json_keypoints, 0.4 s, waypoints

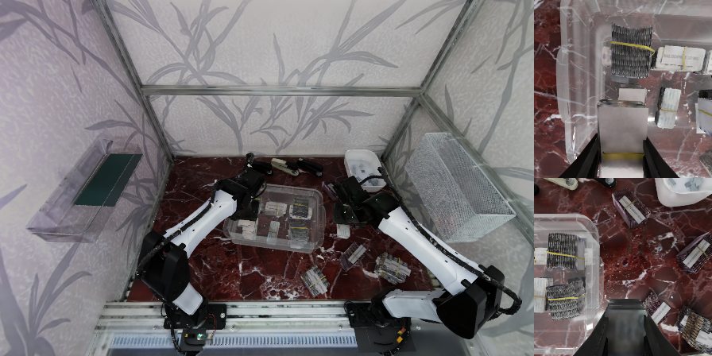R 278 -200 187, 46 -7 -88, -14 -99 0, 31. L 306 147 146, 30 0 -95, -9 -100 -2, 45. Camera -120 76 883, 63 -1 -77, -1 -100 1
{"right": {"points": [222.3, -192.3, 293.3, 281.5, -174.7, 187.3, 274.5, -225.6, 187.3]}, "left": {"points": [269.5, 147.8, 261.0, 302.8, 115.3, 145.7, 308.3, 179.6, 147.2]}}

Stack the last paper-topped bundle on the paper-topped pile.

{"right": {"points": [222.4, -192.1, 293.5, 281.1, -179.1, 187.5, 275.3, -220.8, 187.6]}, "left": {"points": [276.1, 135.1, 232.1, 309.9, 119.4, 117.6, 312.7, 139.2, 117.5]}}
